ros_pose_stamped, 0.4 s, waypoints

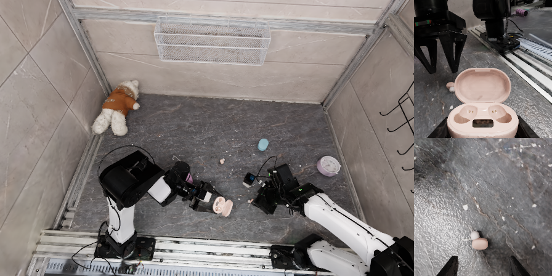R 192 -162 56, 23 36 -90, 86 -52 1, 50. L 159 -4 63, -31 -93 -17, -92 34 -20, 59. Camera -84 40 869, 55 1 -83, 5 -100 3
right_pose: {position: {x: 0.1923, y: -0.1620, z: 0.0559}, orientation: {x: -0.849, y: -0.481, z: -0.193, w: 0.103}}
right_gripper: {position: 0.0500}
left_pose: {position: {x: 0.1585, y: -0.0045, z: 0.0626}, orientation: {x: 0.380, y: -0.665, z: 0.428, w: 0.480}}
left_gripper: {position: 0.0591}

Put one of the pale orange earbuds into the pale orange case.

right_pose: {position: {x: 0.1900, y: -0.1582, z: 0.0177}, orientation: {x: -0.856, y: -0.472, z: -0.186, w: 0.101}}
right_gripper: {position: 0.0498}
left_gripper: {position: 0.0489}
